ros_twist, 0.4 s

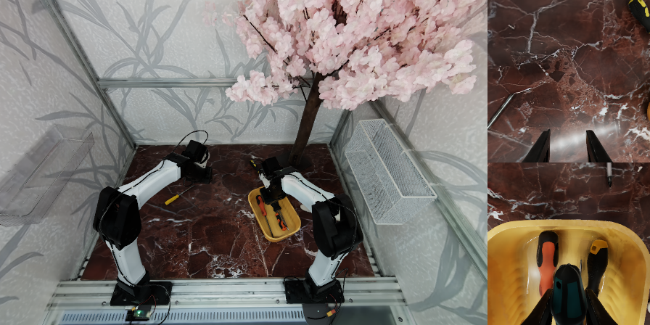R 343 -173 76, 23 9 -97, 38 -93 0, 30. L 417 104 126, 38 -22 -90, -20 -97 15, 35. Camera -125 -58 884, 64 0 -77, -1 -100 0

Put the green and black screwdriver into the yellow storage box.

right_twist: {linear: {x: 0.001, y: -0.001, z: -0.036}, angular: {x: 0.00, y: 0.00, z: 0.00}}
right_gripper: {position: 0.000}
left_twist: {linear: {x: 0.000, y: 0.000, z: 0.000}, angular: {x: 0.00, y: 0.00, z: 0.00}}
left_gripper: {position: 0.036}
